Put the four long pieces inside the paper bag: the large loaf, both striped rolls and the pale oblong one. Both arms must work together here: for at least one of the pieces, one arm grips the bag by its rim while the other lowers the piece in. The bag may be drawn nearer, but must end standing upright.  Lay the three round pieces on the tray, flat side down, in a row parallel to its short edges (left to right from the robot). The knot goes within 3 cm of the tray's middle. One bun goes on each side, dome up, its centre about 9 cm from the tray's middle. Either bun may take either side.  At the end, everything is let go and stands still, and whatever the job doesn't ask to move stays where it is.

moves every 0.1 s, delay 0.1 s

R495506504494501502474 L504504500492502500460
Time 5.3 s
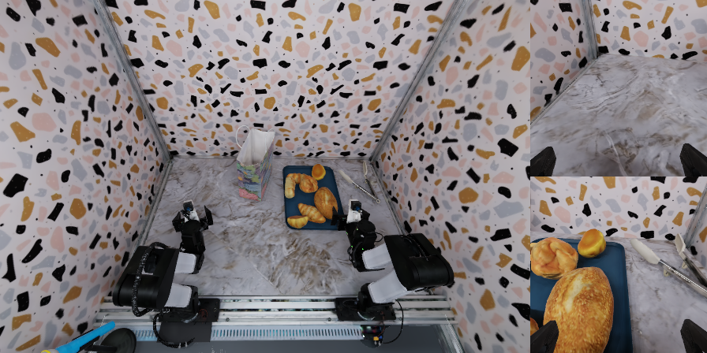C550 R591697377503519598600494499098 L430696371467522592594505533099

R491512508488503504474 L509508500484504500460
R480508517487503505486 L516495507483507499460
R472500524490502505500 L521486514484509498474
R469499525491503505500 L526485515483511498484
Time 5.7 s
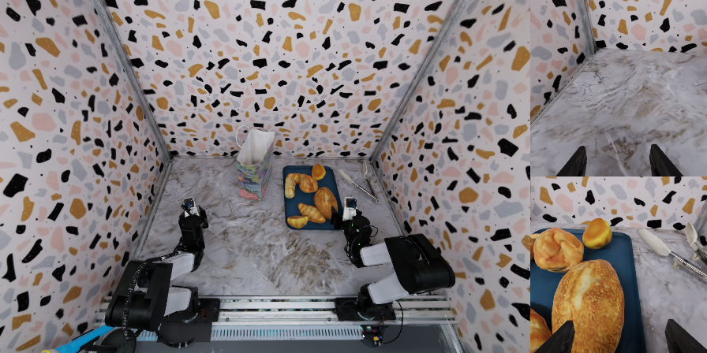C550 R584699382500528596600496501073 L433691374470529591595507529038

R469502523490504504500 L527487513482511498500
R469506522489505503500 L528486512483511497500
R469507521489506502500 L529482511484511497500
R482506514492506501500 L521489506488508498500
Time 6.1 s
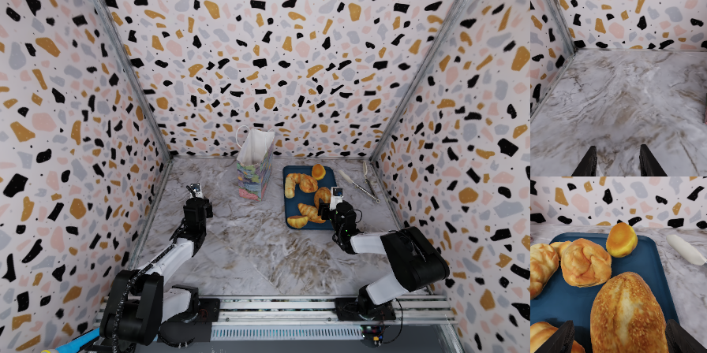C550 R571698390498535594600499502073 L441683380481541589598509517035

R481505513493507500500 L521488505488508498500
R478504513494508499500 L522489505486508498500
R467501518494508499500 L527479509486509498500
R476499513496507500500 L521481507490507498500
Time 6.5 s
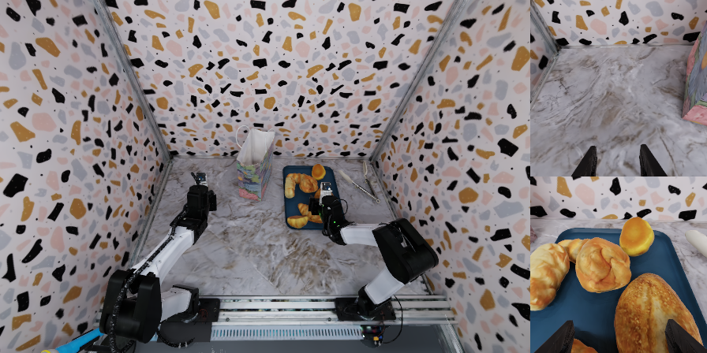C550 R563699393500540592600499500073 L446678383487549586599509510035

R479498511497508499500 L520485504489507498500
R479499510497509498500 L520489502486507499500
R469497514498509498500 L525482505485508498500
R473496511498507499500 L521481504489507498500
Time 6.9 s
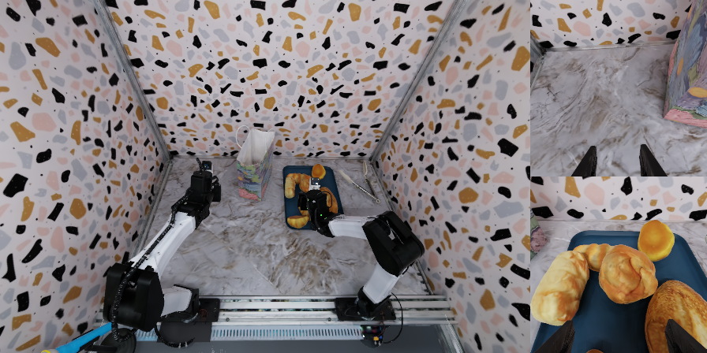C550 R553698398504542591600498497073 L453670387494557582600508502035

R476496510499507499500 L522481502488507498500
R477496510500508498500 L524483502485508499500
R473496512501508498500 L527479505485509500500
R476497509501507498500 L527475507487509500500
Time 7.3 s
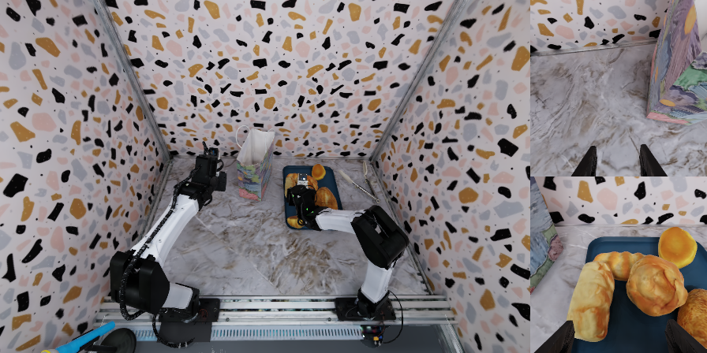C550 R542697402506542591600497494073 L460661391501564577600506493035

R483498507501506498500 L525477507487508500500
R491499507501506498500 L525479509488508500500
R496499506500506499500 L519488504489507501500
R498499504500505499500 L516493504491506501500
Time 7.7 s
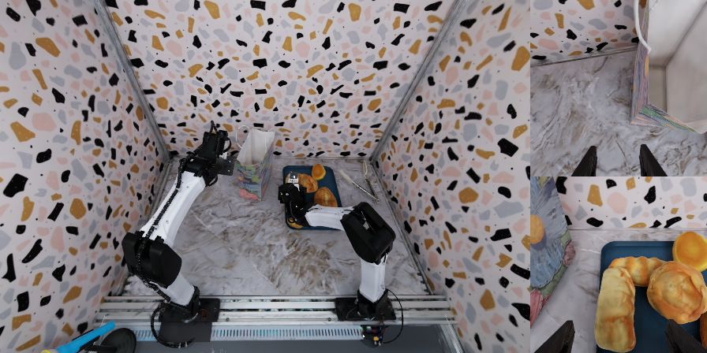C550 R535697404509541591600496492073 L468651397508569572599504486035

R500498502500504499500 L513496506493505501500
R501498501501504499500 L513494510496505501500
R501498501501503499500 L512494510497504501500
R501498501501503499500 L510495507497504501500
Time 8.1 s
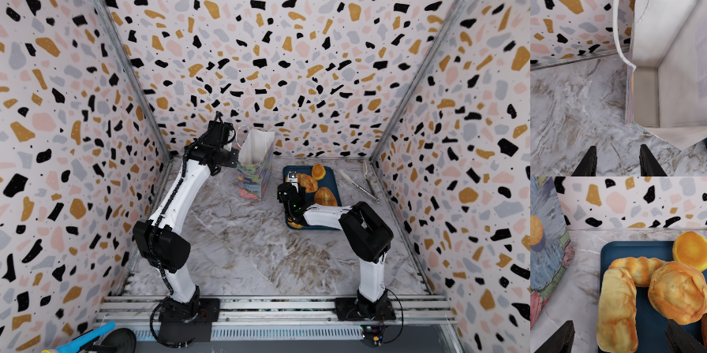C550 R535697404510541591600496491073 L472648401510572569598503482035

R501498501 L509494506498504501500
R500498501 L507497502498503501500
R500498501 L506501502498503501500
L506503503498502501500
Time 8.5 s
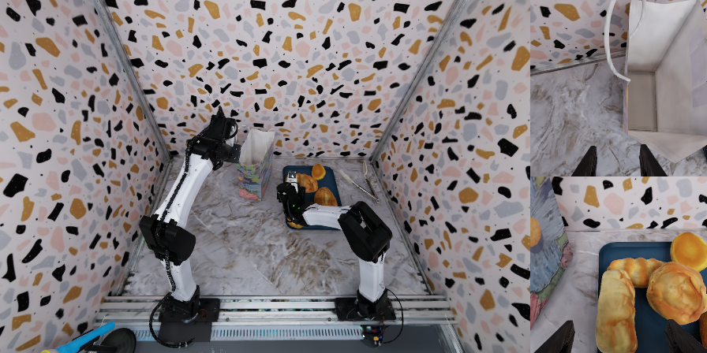C550 R535697405512540591599495489073 L474646404511572569598503480035

L506503505
L506503507
L505502506
L505500503
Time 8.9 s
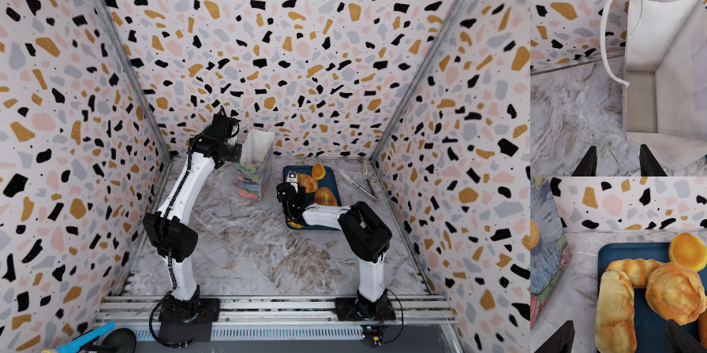C550 R535697405513540591599495488073 L475647406511573568598503480035

L504499500
L503499499
L503499499
L503499499
L503499499
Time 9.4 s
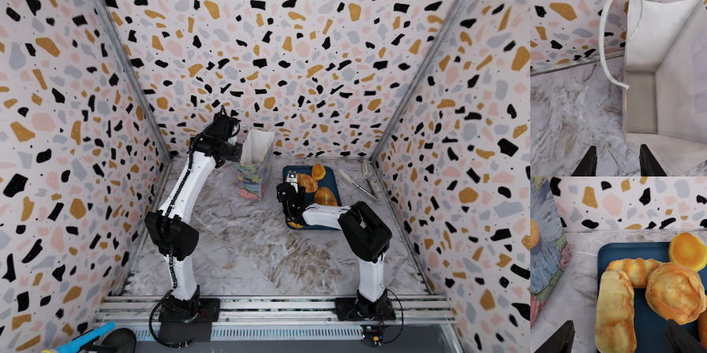C550 R535697405513540591599495488073 L475647407511573568598503480035

L502500499
hold
hold
hold
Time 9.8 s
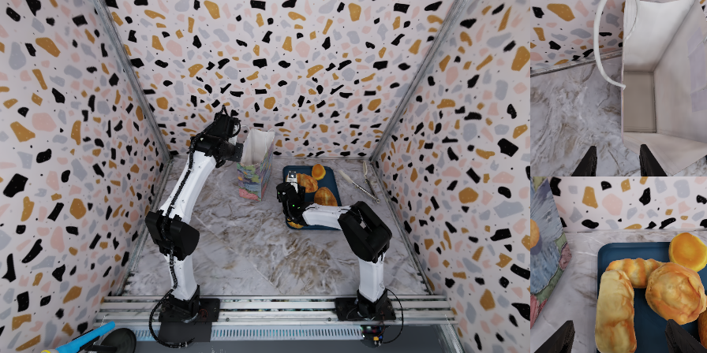C550 R535697405513540591599495488073 L476647406512573567598504479035

hold
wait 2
R498507507501498501500 L504505509501501500500
R496515514502497502500 L508510518503501499500
R497523518502496502500 L509517523
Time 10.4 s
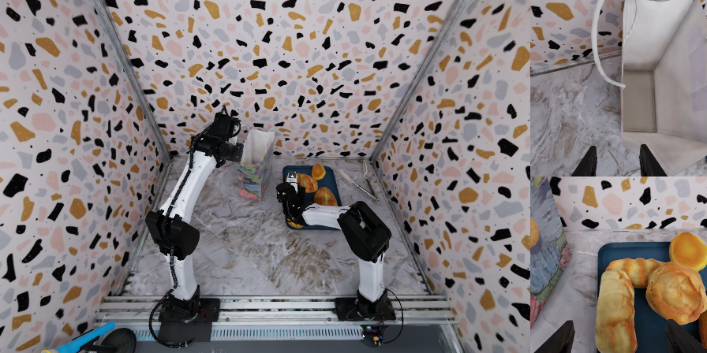C550 R534699405512540591599495489073 L476648408512573567598504478035

R498523519501496502500 L509519524502501499500
R501515518502497502500 L507518519
R500507517503498502500 L505517516
R498503514503498502500 L503514513
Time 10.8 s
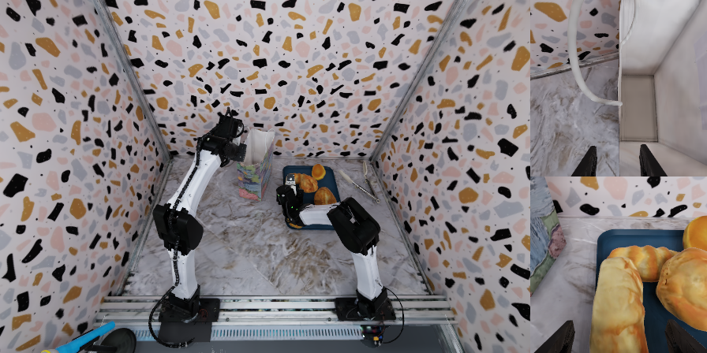C550 R535708409511542590599494490073 L478653413513573567597504477035

R497504512503498502500 L502512511
R499504510 L501513510500500500500
R500503509 L501513509
R500502509 L500512509
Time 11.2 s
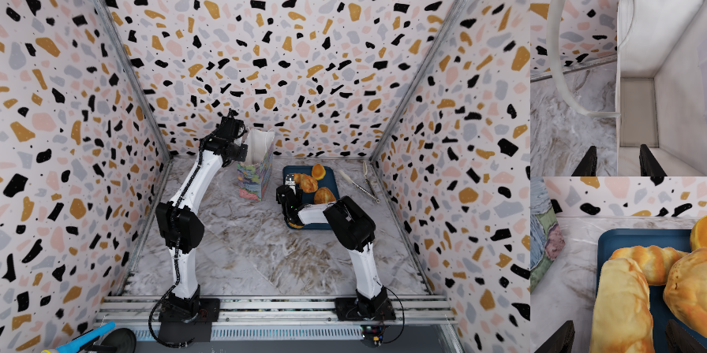C550 R535711412511541591599495490073 L479656415513573567597504477035

R500501510501499501500 L500509509
R499500508 L500505508
R500501507 L500504507
R501503505 L499506507
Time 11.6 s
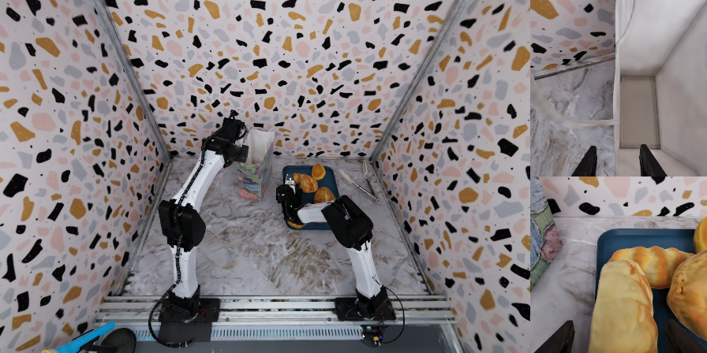C550 R535712413511541591599495490073 L480658416513574566597504477035

R501503505 L498506506
R501501504 L499506505
R500498504 L499506504500499500494
R500496504 L499507504500499500494
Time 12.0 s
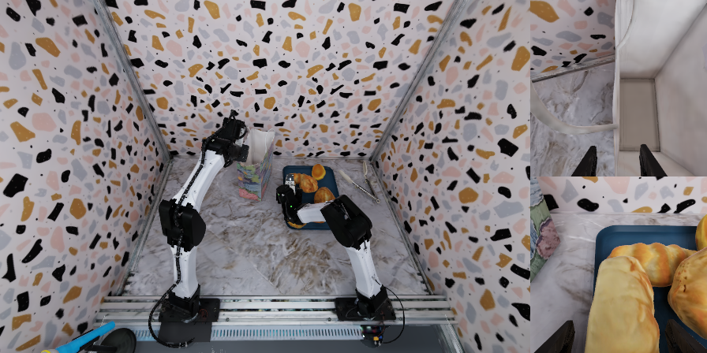C550 R535714414511542590599495490073 L480658417514573567597504477032

R500496504 L498506504500499500488
R500496504 L498505504500499500488
R500497503 L498504503500499500488
R499497502 L499505501500500501489
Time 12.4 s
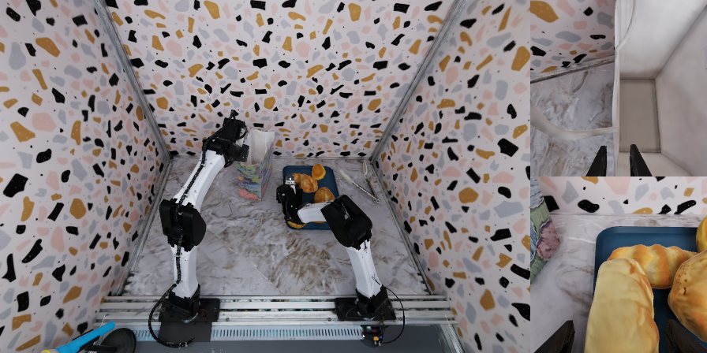C550 R535713414511541591599495491073 L480659418514573567597504477018

R499498501 L499504501500500501491
L499502500500500500494
L499498500500500500495
hold
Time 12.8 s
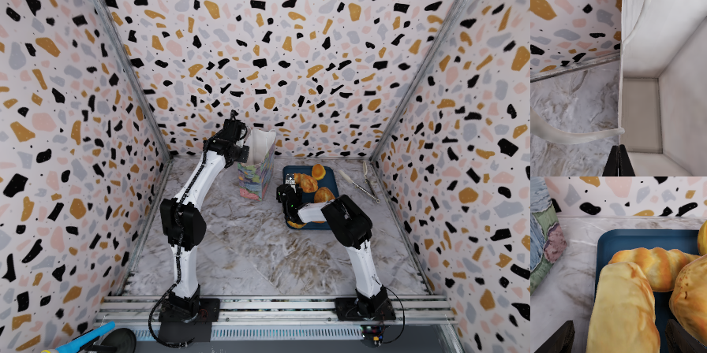C550 R535713415510541591600496492073 L480660418513573567597504477002

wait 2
L499498499500500500504
R500500500500500500494 L499498499
R500500500500500500494
R500500500500500500488
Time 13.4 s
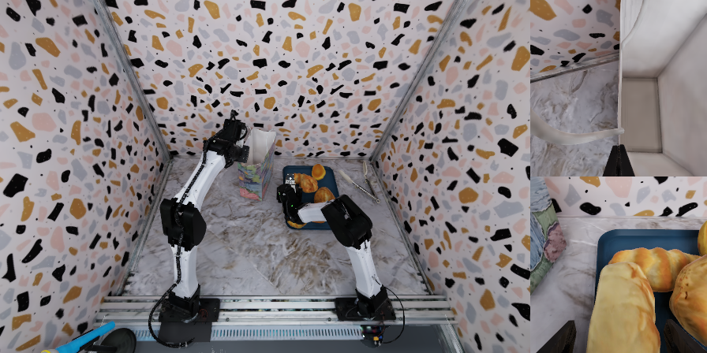C550 R535713415510541591600496492069 L480660418514573567597504477002

R500500500500500500488
R500500500500500500488
R500500500500500500488
R500500499500500500488
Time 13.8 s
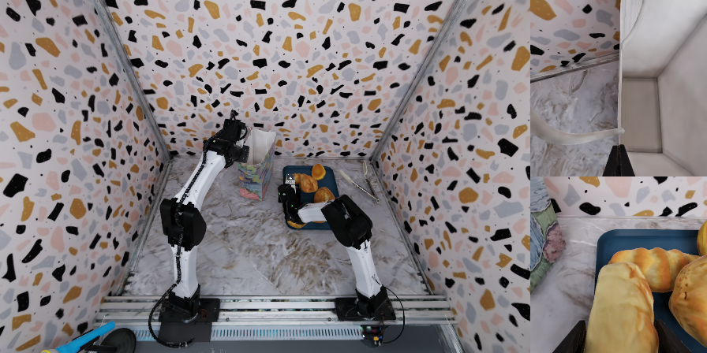C550 R535713415510541591600496491052 L480660418514573567597504476002

R499500499500500500488
R499500499500500500488
R499500499500500500488
R499500499500500500488
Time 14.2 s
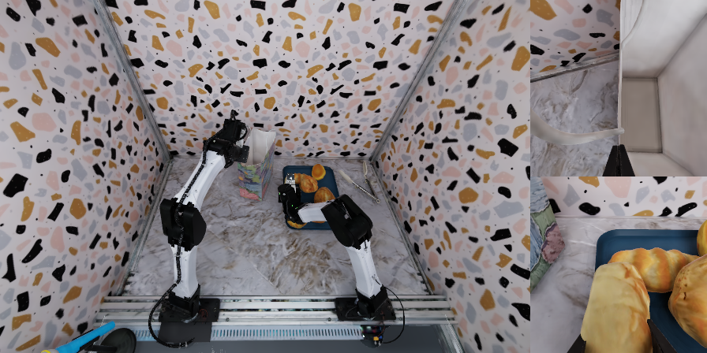C550 R535713415510541591600496491039 L480660418513573567597504476002

R500500499500500500494
R500500500500500500494
R500500500500500500494
R500500500500500500504
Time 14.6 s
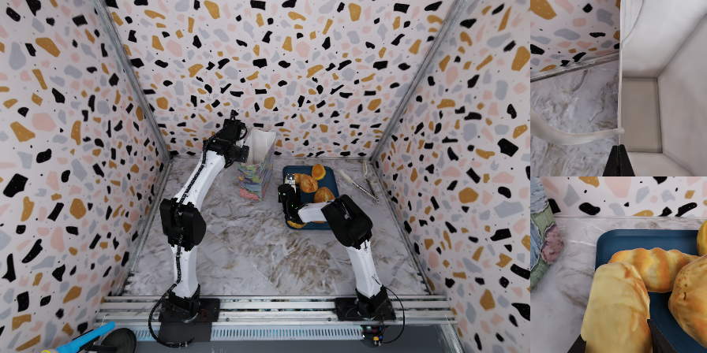C550 R535713415510541591600496491039 L480660418513573567597504476002

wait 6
L498492498504501506500
L496485496507501511500
L498479486510503517500
L498475477513504521500
R501503498499500498500 L502475470514506522500
R502507497497500497500 L502476470515506522500
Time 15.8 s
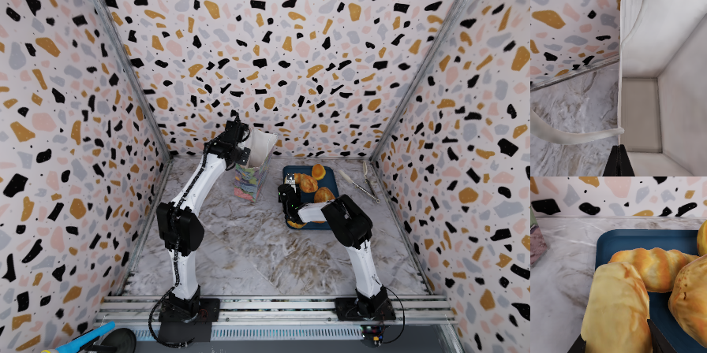C550 R535713415510541591600496491039 L480657413506571570595518473002

R503495495496498495500 L502479472516505522500
R503484494495496493500 L502483473517505521500
R509472490493493490500 L502486473517504520500
R515460486492491489500 L501488474517504519500
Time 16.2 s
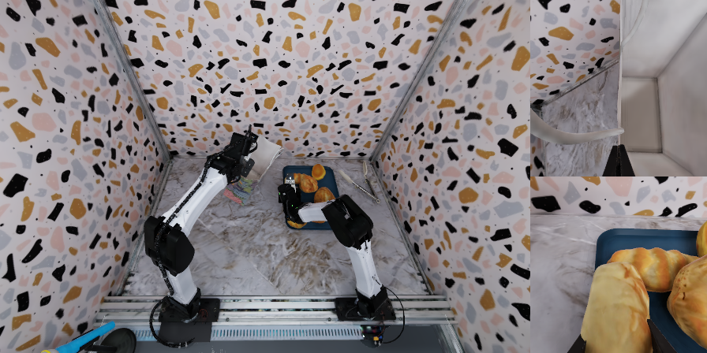C550 R535712414510542590599492493039 L482654401499564577585541467002

R514462487494492492500 L499487484515502514500
R519464482494490491500 L499490482515502514500
R521473477491487490500 L499493479516502515500
R517487477491489490500 L500496482513501512500
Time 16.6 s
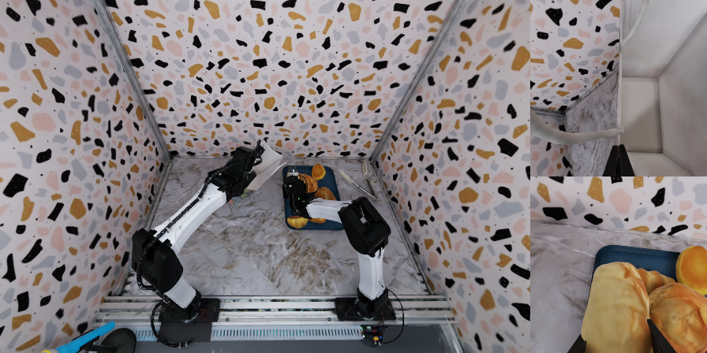C550 R539699412505545589599485502039 L482654392494555583574558467002

R514482476492487492500 L500497479513502513500
R511481473492485493500 L499497477515502513500
R510482465491482494500 L496507468516503516500
R509479464492481495500 L497509465516504517500
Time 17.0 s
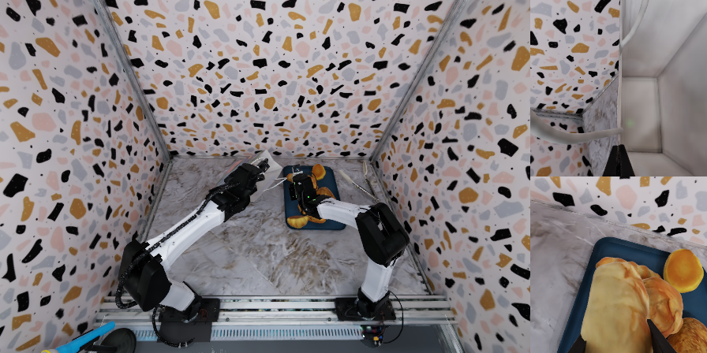C550 R543693406498551586597479515039 L483657383492546588562572468002

R504482465493481497500 L495511469516503516500
R499489467493481498500 L494512472514503514500
R498496471493484499500 L495511477512501510500
R495498469493483500500 L494513480509501508500
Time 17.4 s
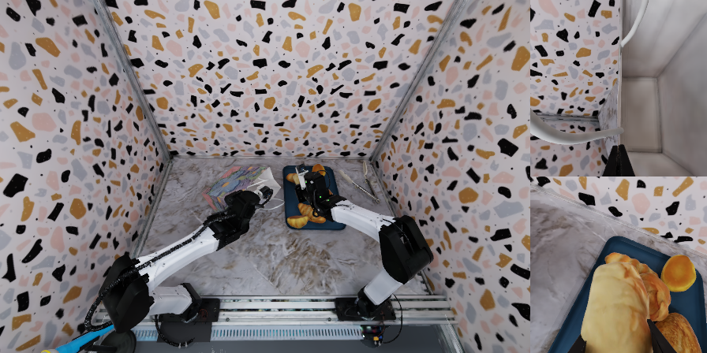C550 R544685398485554583593478531039 L482665371492536593545585471002

R493496466494482502500 L494518481507501508500
R489492464494480504500 L494513487506500505500
R486489464495480505500 L495509493504499503500
R483490465495480506500 L496506498502498502500
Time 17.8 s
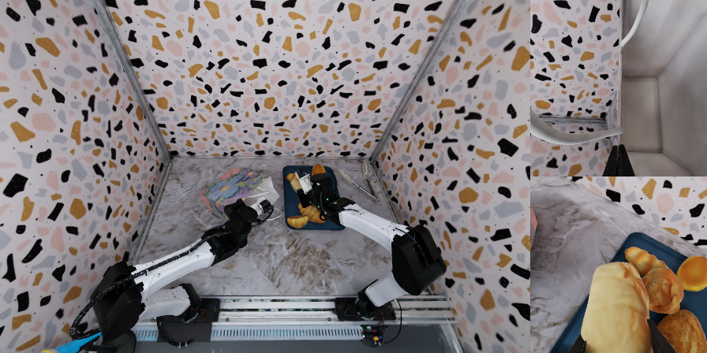C550 R542683390471557577587482546039 L482669366493530595537589474002

R481493464495480507500 L496504499
R479495464494479508500 L496504499
R477494465494479509500 L497504499
R474492466494479510500 L497504499
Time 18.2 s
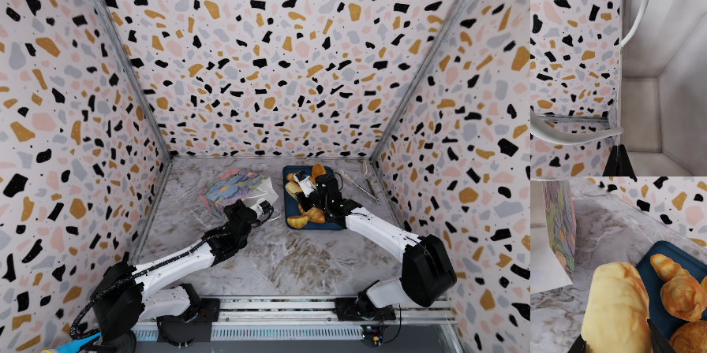C550 R537679383454556569579490561039 L481669366492530595536590475002

R473491466494480510500 L499502499
R472490467494480511500
R470489468494480511500
R467486469495480512500
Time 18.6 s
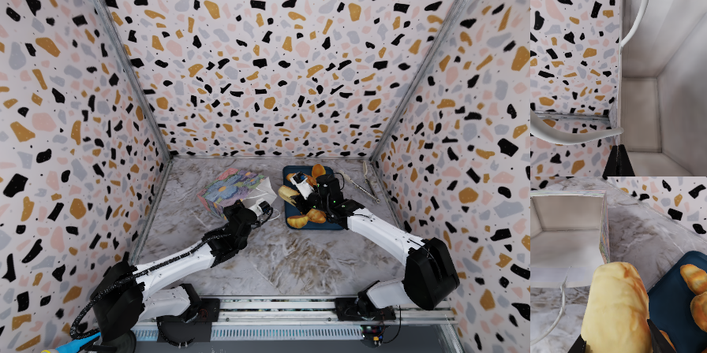C550 R530677376439554558568499573039 L481670366491528595536590477002

R464484471495480513500
R462482477495481514500
R458480484496482515500
R454487495496485513500
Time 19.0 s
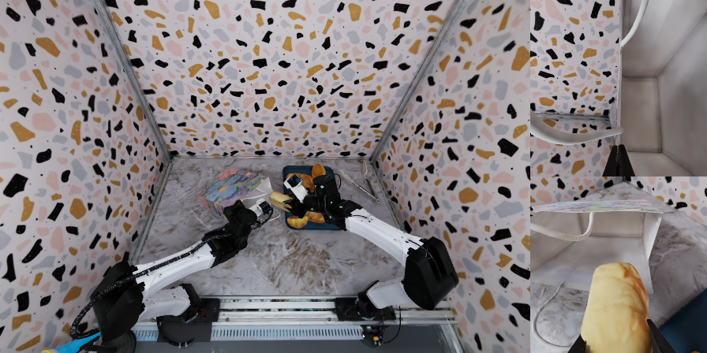C550 R520674370425550544555509583039 L481670366491528595536590477002

R452495502496487511500
R464497502497490508500
R469501506498493506500
R474502508499495505500
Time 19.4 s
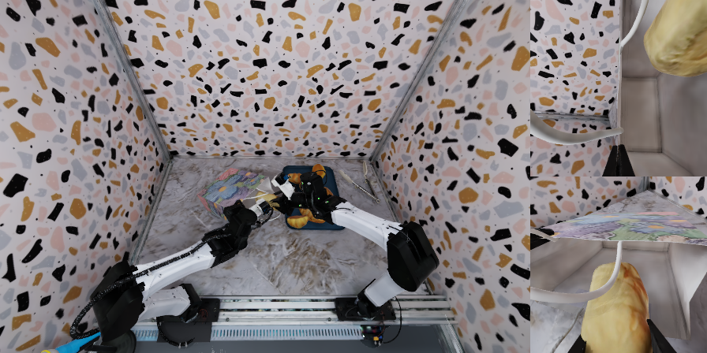C550 R508676371418546533545517588039 L481670366491528595536590477002

R473503511500496505500
R477506509499496504500
R481505506499497504500
R483501504500497504500
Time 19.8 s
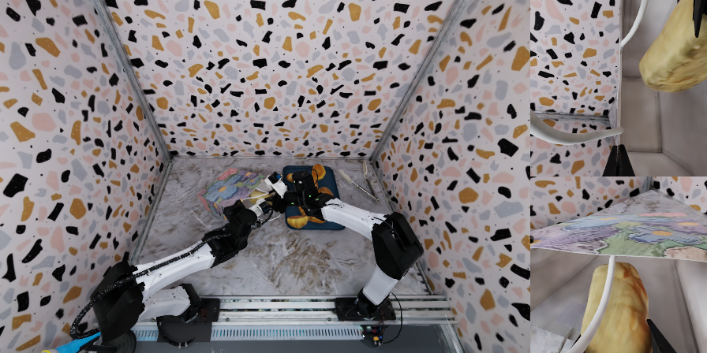C550 R502681376417546532543518588039 L481670366491528595536590477002

R485498503500497504500
R487496501500497503500
R489497501500498503500
R490499500500498502500
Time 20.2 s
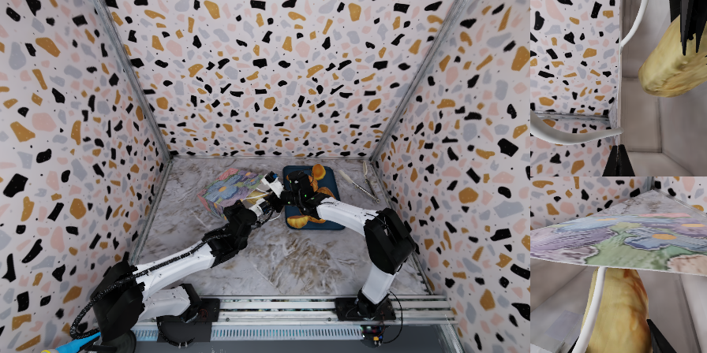C550 R499682377416545531543518589039 L481670366491528595537590477002

R490502500499498502500
R490504501499498501500
R491502501
R493499500
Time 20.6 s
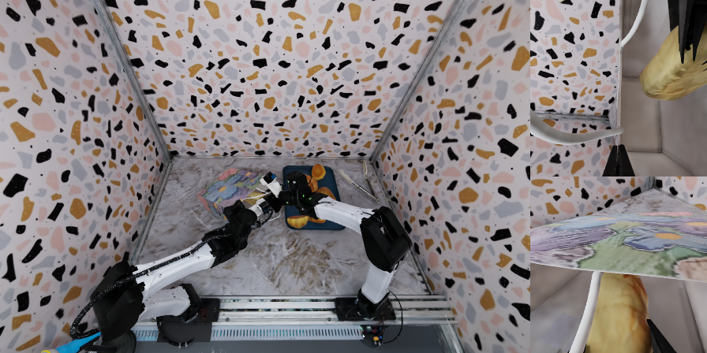C550 R498684378416545530542519589039 L481670366491528595537590477002

R494496499
R495495499
R494495499
R495495499
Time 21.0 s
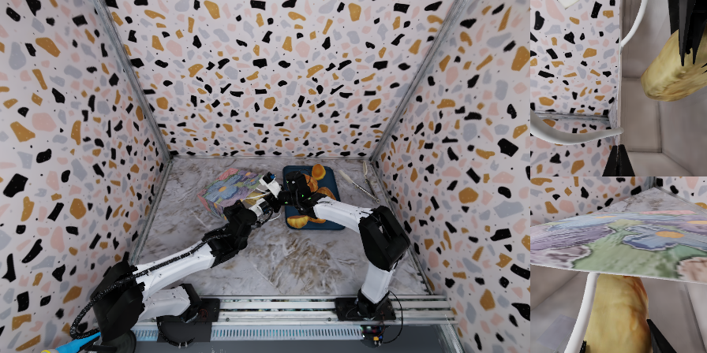C550 R498684378416545530542519589039 L481670366491528595537590477002

R495496498
R497499498
R498500498
hold
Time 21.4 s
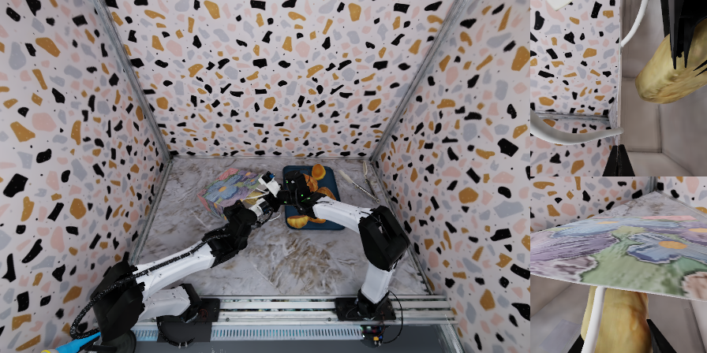C550 R496683378415544530542519589039 L481670366491528595537590477002

hold
hold
hold
hold
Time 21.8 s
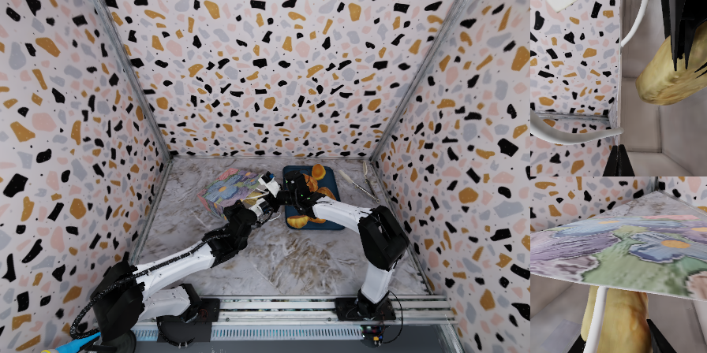C550 R496683378415544530541519589039 L481670366491528595537590477002

R500500500500500500520
R500500500500500500520
R500500500500500500513
hold
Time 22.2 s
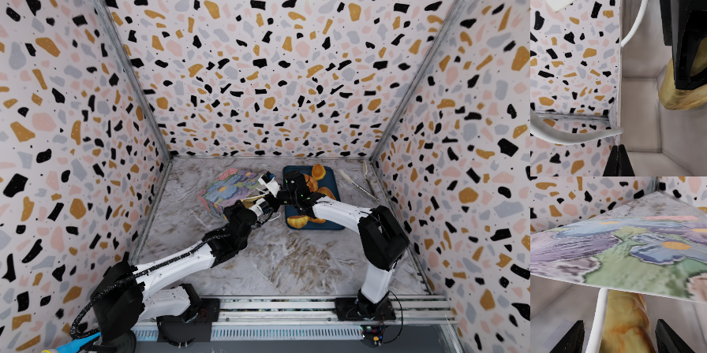C550 R496683378415544529541519589058 L481670366491528595537590477002

hold
hold
hold
hold
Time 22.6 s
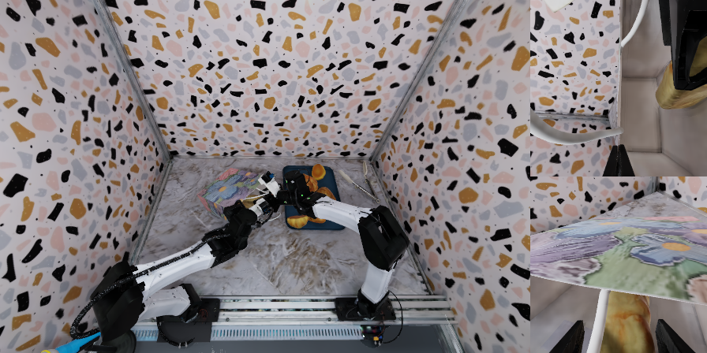C550 R496683378415544529541519589058 L481670366491528595537590477002

R501503499499499499500
R502505497
R511499491497500498500
R520493485497501498500
R534488484496504497500 L500503499499501500500
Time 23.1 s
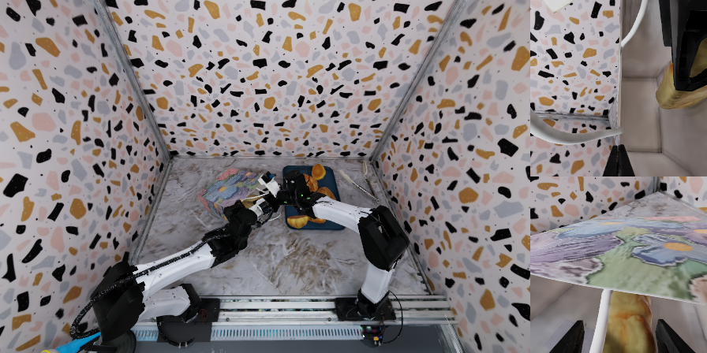C550 R496683377415544529540520589058 L481670366491528595537590477002

R545482484497507498500 L501505499498502500500
R545481489497509498500 L502506498497502500500
R548489496496512497500 L500506500496502500500
R549499499494514496500 L499505501494503499500
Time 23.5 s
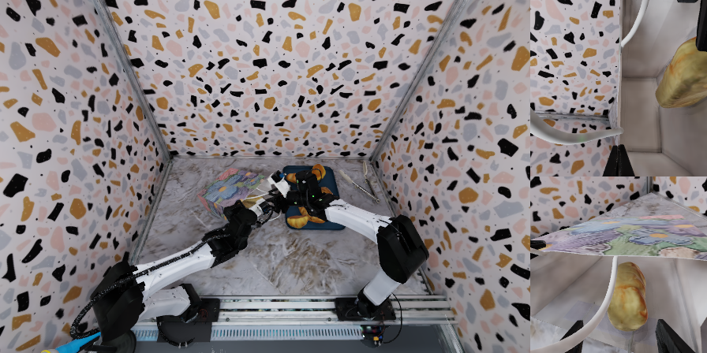C550 R507675374416543533545520587058 L481670366491528595537590477002

R554506501493516495500 L499505501492504498500
R543508501494514495500 L500505500493504497500
R543507501495515495500 L497502502492504496500
R545507501494516495500 L494499504491504494500
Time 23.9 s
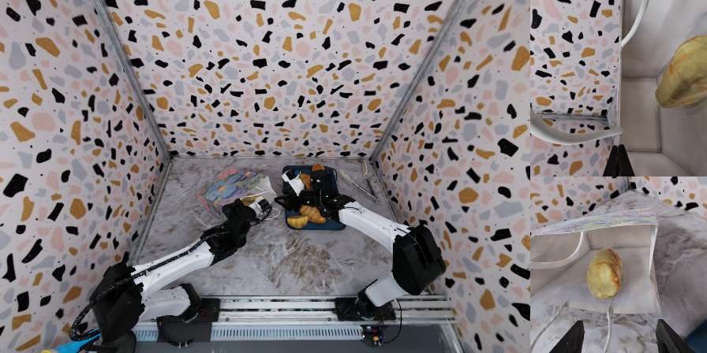C550 R518674375421546541555523580058 L480669367492531595538589475002

R551509501493518495500 L492497506490504493500
R556510503493521495500 L491496507489505492500
R556512502493521495500 L491496507489505491500
R550514499493519495500 L492497506490505492500
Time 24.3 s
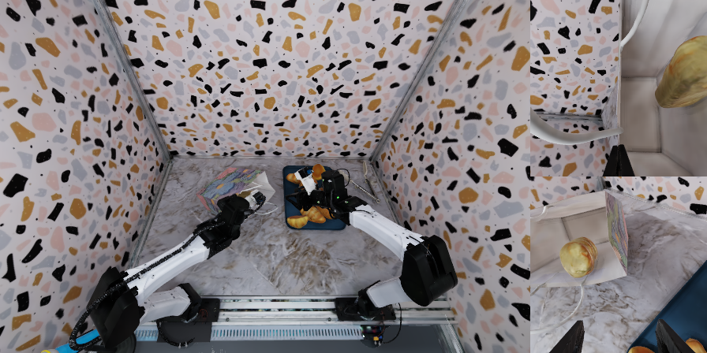C550 R531674377430549551567524570058 L476665370494536593544585470002

R551516499493520495540 L492497505490505492500
R552517498492521495540 L492497506489505491500
R548517497493520495522 L493498505490505491500
R549518496492521495500 L492498506490505491500
